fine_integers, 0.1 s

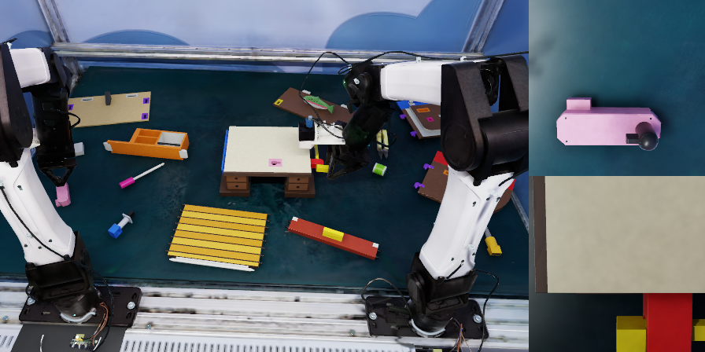R 298 -158 68, -1 37 -93, 100 2 -1, 31. L 261 426 77, -12 24 -96, 89 45 0, 68. Camera -296 -34 686, 67 3 -74, 4 -100 0
29814,-15776,6831,-19927,-20339,-3717,3097,26059,42594,7746,-15174,-24777,-2056,6756

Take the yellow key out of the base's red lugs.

29962,-15475,6727,-19962,-20321,-3788,3134,26040,42589,7747,-15173,-24772,-2047,6778
